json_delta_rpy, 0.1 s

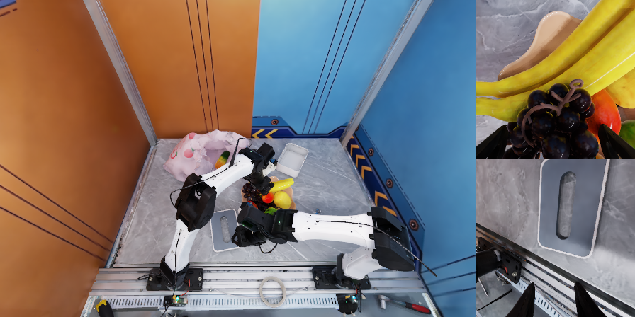R 114 69 115, 11 51 -85, 24 -84 -48, 41. L 344 -19 119, 16 -20 -97, -74 -67 2, 92. Camera -142 78 876, 65 -1 -76, -1 -100 0

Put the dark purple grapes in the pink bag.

{"right": {"grip": 0.44}, "left": {"position": {"x": -0.1, "y": -0.4, "z": 0.7}, "rotation": {"roll": 0.2, "pitch": 0.1, "yaw": 0.1}, "grip": 0.91}}
